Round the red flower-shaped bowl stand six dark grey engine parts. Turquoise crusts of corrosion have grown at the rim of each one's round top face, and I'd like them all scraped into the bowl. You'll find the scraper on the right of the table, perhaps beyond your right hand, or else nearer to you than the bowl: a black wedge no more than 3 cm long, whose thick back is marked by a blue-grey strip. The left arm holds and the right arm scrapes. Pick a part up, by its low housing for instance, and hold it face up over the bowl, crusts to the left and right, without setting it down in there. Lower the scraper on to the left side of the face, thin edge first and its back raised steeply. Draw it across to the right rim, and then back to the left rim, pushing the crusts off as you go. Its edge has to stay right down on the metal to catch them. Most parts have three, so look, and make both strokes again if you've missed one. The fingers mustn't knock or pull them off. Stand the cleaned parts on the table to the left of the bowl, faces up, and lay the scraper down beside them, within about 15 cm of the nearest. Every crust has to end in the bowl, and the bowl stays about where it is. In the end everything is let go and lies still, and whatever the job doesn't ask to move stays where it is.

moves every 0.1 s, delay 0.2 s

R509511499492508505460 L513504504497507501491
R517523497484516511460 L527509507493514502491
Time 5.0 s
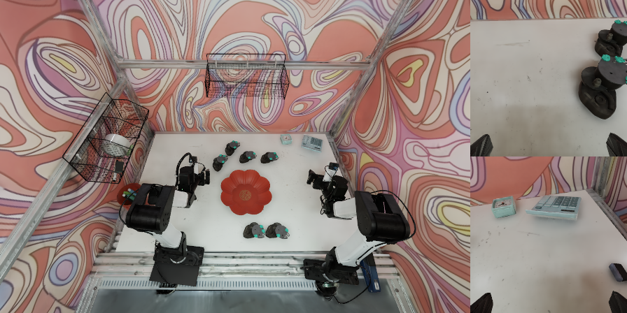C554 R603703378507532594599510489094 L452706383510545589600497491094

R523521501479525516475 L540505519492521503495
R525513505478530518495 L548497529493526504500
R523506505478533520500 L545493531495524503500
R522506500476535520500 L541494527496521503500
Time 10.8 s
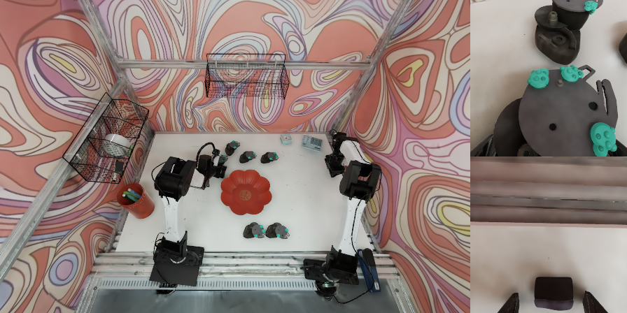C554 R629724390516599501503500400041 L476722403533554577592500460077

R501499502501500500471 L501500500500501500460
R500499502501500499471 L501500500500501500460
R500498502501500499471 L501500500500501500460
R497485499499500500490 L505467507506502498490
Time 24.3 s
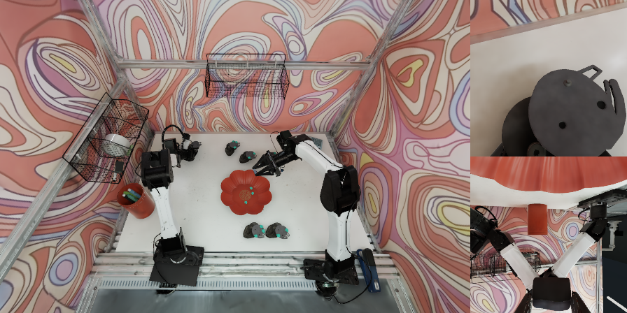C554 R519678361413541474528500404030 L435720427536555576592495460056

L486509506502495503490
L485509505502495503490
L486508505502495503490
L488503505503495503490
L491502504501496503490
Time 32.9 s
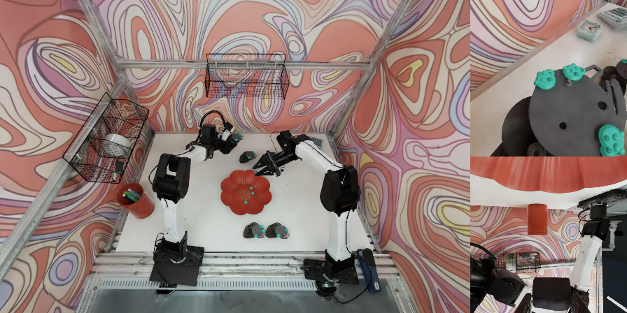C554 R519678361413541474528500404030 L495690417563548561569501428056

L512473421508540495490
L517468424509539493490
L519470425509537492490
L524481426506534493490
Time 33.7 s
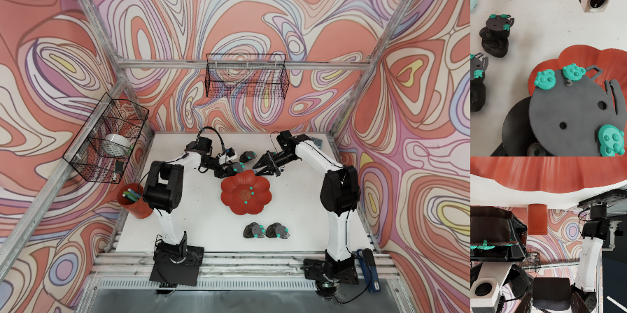C554 R519678361413541474528500404030 L499698374583556506512493401056

L510477478504508492490
L505470491506505491490
L504469495507504491490
L504469495506504491490
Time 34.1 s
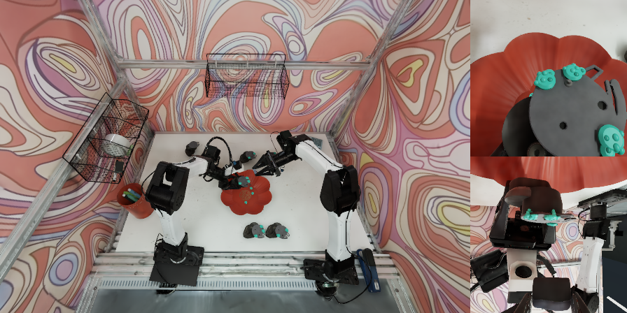C554 R519678361413541474528500404030 L504704362581558493501488401056

L504470495506504491490
L504472495505503491490
L503479495503503492490
L502488496500502494490
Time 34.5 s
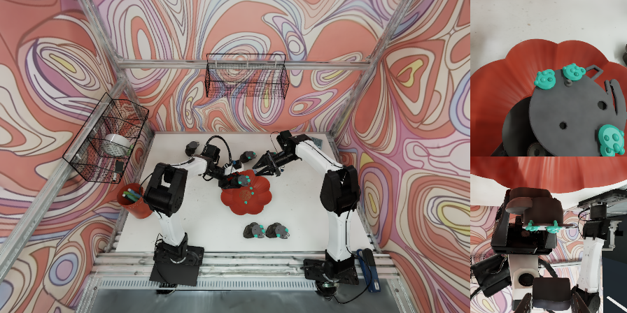C554 R519678361413541474528500404030 L504702362582558494499491400056

L501497496499501497490
L501501497
L500502498
hold
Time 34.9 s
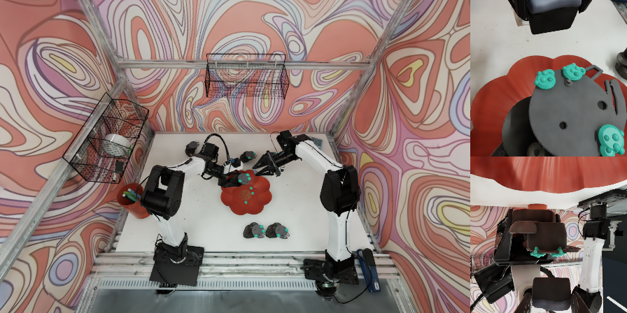C554 R519678361413541474528500404030 L505696361585552494497494400056

hold
hold
R491496499500498499490
R482492497501497499490
R471493494502494500490
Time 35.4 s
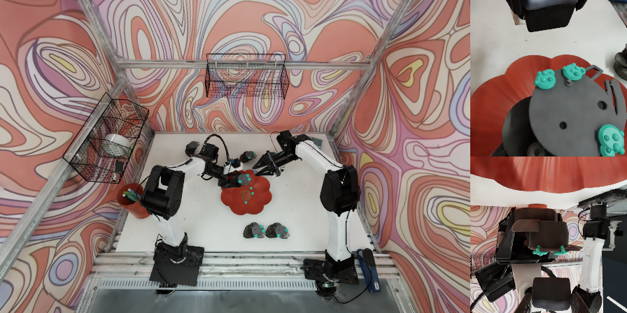C554 R519678361413541474528499404030 L505696360585552493496493400056

R466495490503493500490
R470505493502494500490
R477513496502496500490
R487519502
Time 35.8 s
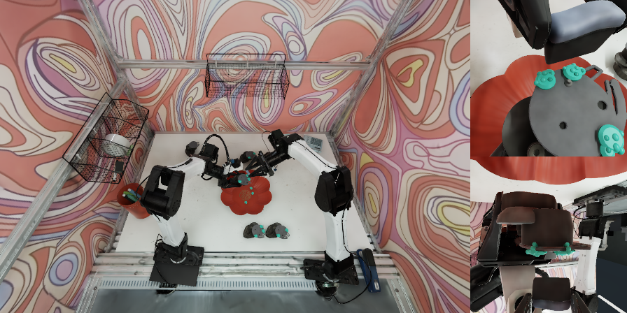C554 R510677357415541468535500406030 L505696360585552493496493400056

R494521505
R500523505501501499490
R503523505
R511519508501503499490
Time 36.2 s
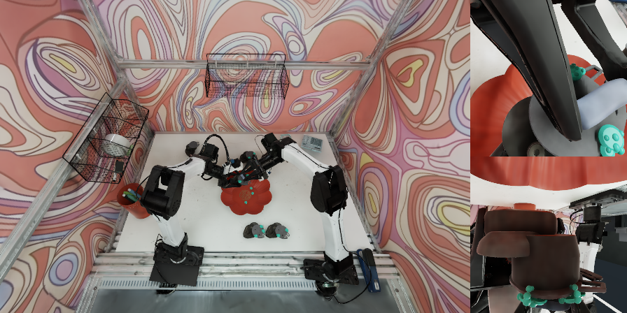C554 R506682356416541465538500407030 L505696360585552493496493400056

R518517510501504498490 L501498502
R524515512501506496490 L502496502
R530513514502507494490 L502495502
R535509514501508492490 L502494502
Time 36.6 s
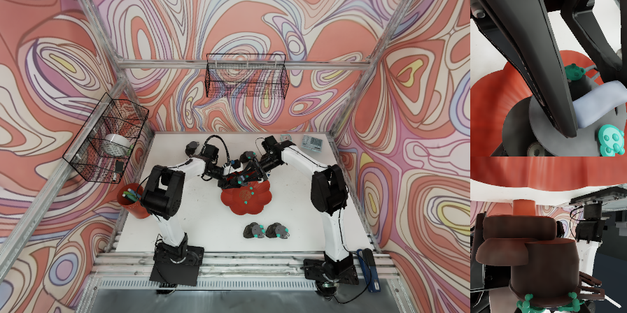C554 R506683356413536465538500407030 L504698360584554494497493400056

R537506513500508490490 L502494502
R529488512502506491490 L502494502500501497490
R524472513504506492490 L500495501
R513473510505504492490 L498497502
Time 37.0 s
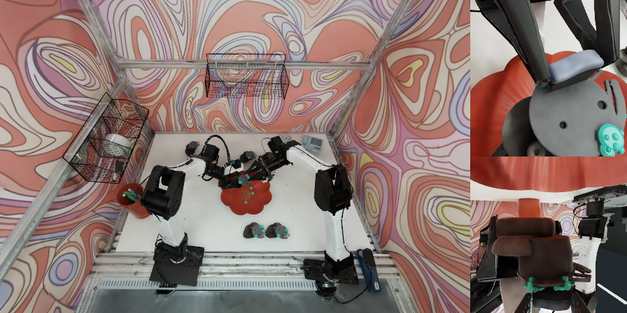C554 R511683358412534468534498406030 L505697360584553494497493400056

R502479504507501494490 L496504500
R495493498506499495490 L494510497497499504490
R490501494505498496490 L494512496497499505490
R490509495504499497490 L496512497498499504490
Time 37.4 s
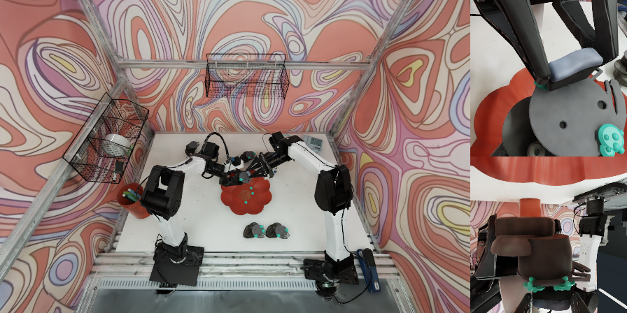C554 R512679358413538468534499406030 L506693361587548493495495400056

R491515497504499498490 L499510498500499504490
R492520497503499498490 L501508499
R492522496502499498490 L503502501
R486518494502497498490 L504497503
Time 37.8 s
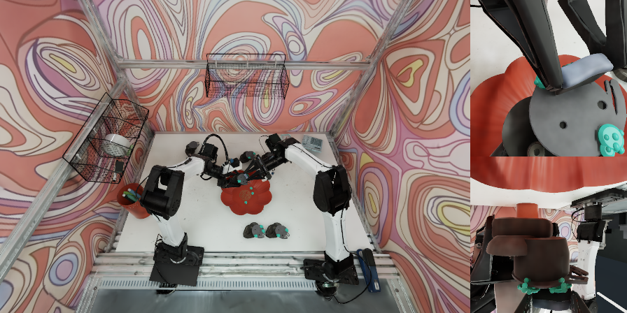C554 R509682357414540467535499406030 L504696360585552493497492400056

R480514490501496497490 L505495502502501497490
R475510488501495497490 L506492502502502496490
R474510489501495497490 L506492502502502496490
R487501484500497496490 L506492501501502496490
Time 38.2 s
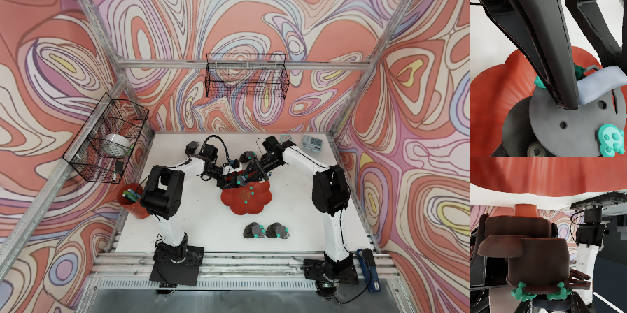C554 R506684355415539466538501407030 L503698360583555494499492400056

R499492477499498496490 L506492501501501496490
R504483479499499496490 L505493501500501496490
R506474483501499496490 L503493502500500497490
R506472492502500497490 L500497503
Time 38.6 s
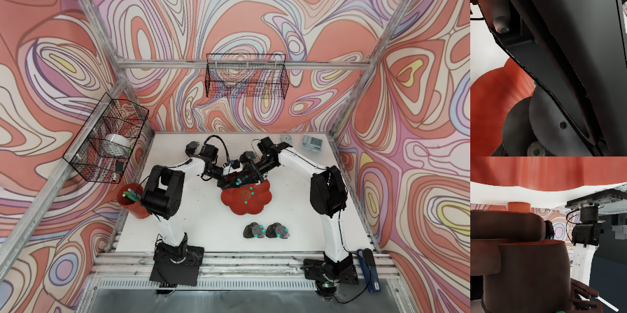C554 R502683351416539463540499409030 L504698360584553494497493400056

R510469500505501499490 L496503501
R527477522506507501490 L494508499498498504490
R543487539506511501490 L494509498498499504490
R546494543506512501490 L495509497498499504490
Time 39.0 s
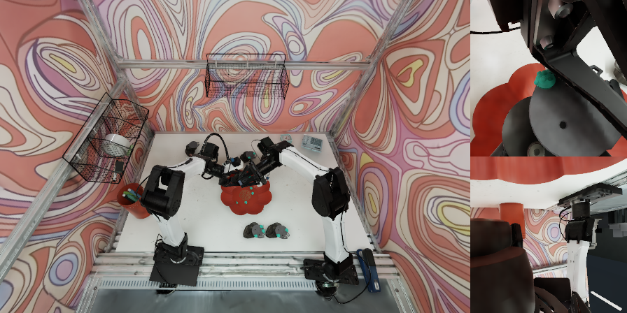C554 R503680348418541460541495409030 L506694361587549494495495400056

R539496536506510501490 L496508497498499504490
R519497518505504500490 L496507498499499504490
R506497506504500500490 L496507499499499503490
R501497502504499500490 L497505499
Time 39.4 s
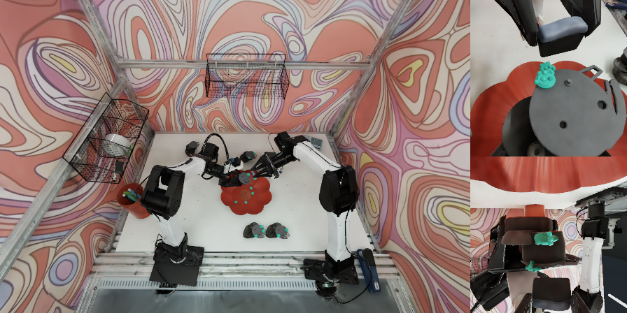C554 R518679360413541473528496404030 L506695361587549493496493400056

R500497503504500500490 L498504500
R500498503503500500490 L499503500
R500498503503500500490 L499503499
R500498503503500500490 L499502499
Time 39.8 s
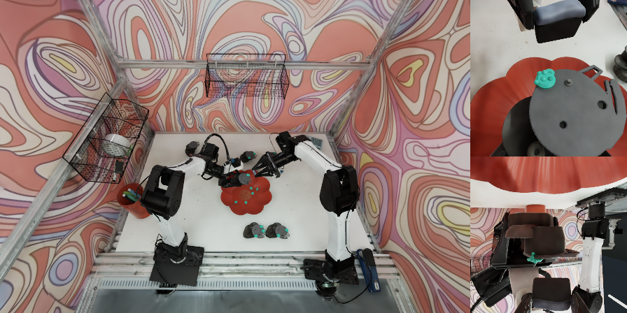C554 R518679360413541473528497404030 L505695361586551493496493400056

R500498503503500500490
R500497502
R500497502
R500498501
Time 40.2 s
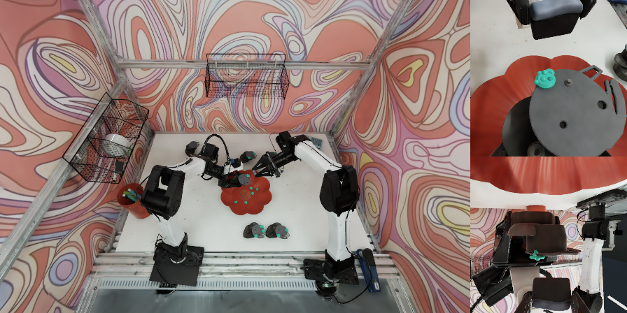C554 R518679360413542474528498404030 L505696360585552493496493400056

R500497501
R500498500
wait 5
R491494501500498500490
R482489503
R471492498500495501490
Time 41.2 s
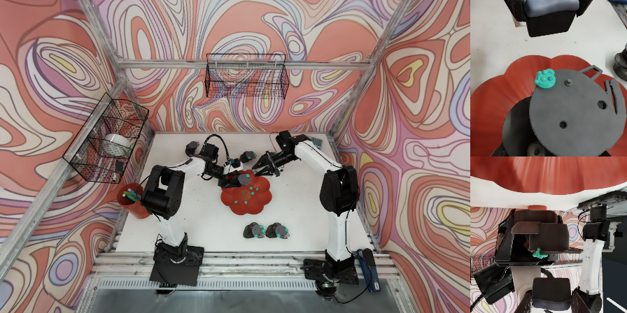C554 R518678361413542474528500404030 L505696360585552493497493400056

R465505490498493499490
R468521488495493498490
R473528491495495498490
R485532497495498498490
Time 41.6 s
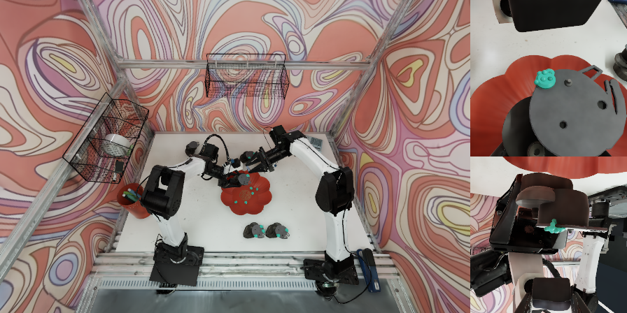C554 R510673360414542471534507406030 L505696360585552493497493400056

R493533501496500499490
R499536501495501498490
R502539500494501498490
R511531504495503498490
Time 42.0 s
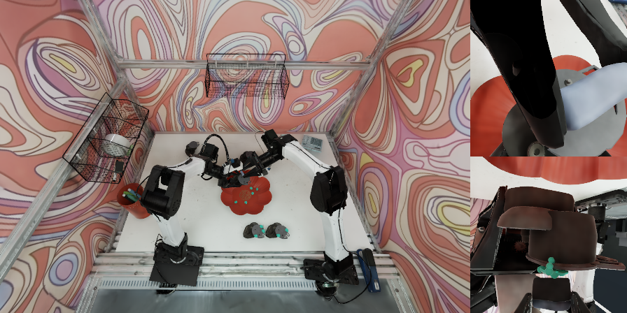C554 R505679358415542468538505408030 L505696361585552494497493400056

R520523508496505498490
R527520510495506497490 L502497501
R534517513496508495490 L502495501
R537512511496508493490 L502494500
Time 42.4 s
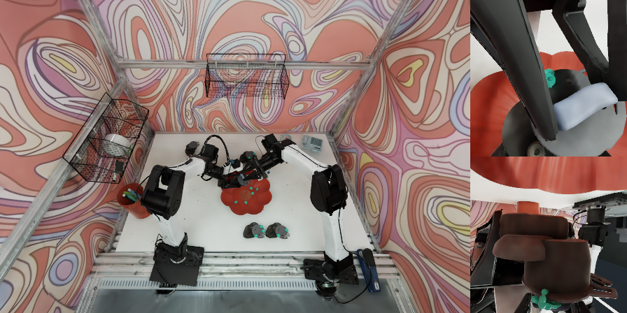C554 R506683358414538467537504407030 L504698360585553494497493400056

R537508508495507492490 L503493500
R528489507498506493490 L502494500
R515471505500503496490 L501495500
R493466494503498499490 L500497501
